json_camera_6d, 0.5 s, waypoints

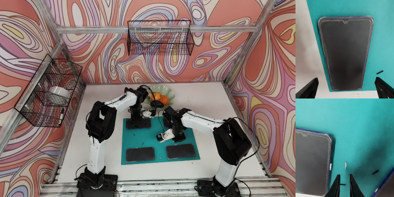R 161 238 890, 2 63 77, -29 -74 61, 16. L -67 138 962, 0 63 77, 5 77 -63, 91. Camera 888, -1 -62 -78
{"right": {"position": [0.161, 0.238, 0.890], "rotation": [-0.958, 0.230, -0.169, -0.285, -0.740, 0.609], "gripper": 0.016}, "left": {"position": [-0.067, 0.138, 0.962], "rotation": [0.999, -0.037, 0.030, 0.048, 0.773, -0.633], "gripper": 0.091}}

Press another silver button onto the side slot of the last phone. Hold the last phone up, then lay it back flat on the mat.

{"right": {"position": [0.160, 0.235, 0.894], "rotation": [-0.950, 0.255, -0.178, -0.310, -0.732, 0.606], "gripper": 0.015}, "left": {"position": [-0.067, 0.138, 0.962], "rotation": [0.999, -0.038, 0.030, 0.048, 0.773, -0.633], "gripper": 0.092}}
